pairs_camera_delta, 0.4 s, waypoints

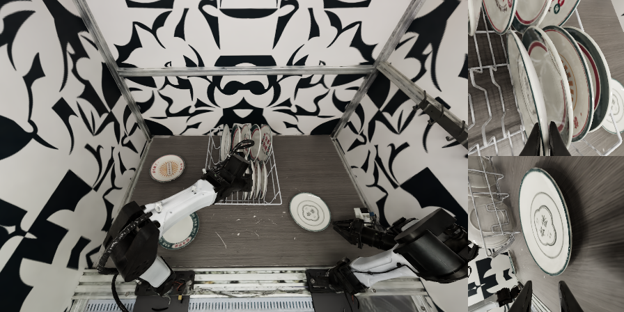R 415 283 727, -68 -7 73, 41 79 46, 25. L 54 106 751, 44 8 89, 90 -1 -44, 7. Camera 803, 1 -63 -78

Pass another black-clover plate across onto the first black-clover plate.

R: position x=-11 y=-52 z=-39 rotation rx=+2.9 ry=+1.6 rz=-0.3 grip=+2 | L: position x=-1 y=-1 z=+0 rotation rx=+0.1 ry=-0.3 rz=-0.3 grip=-7
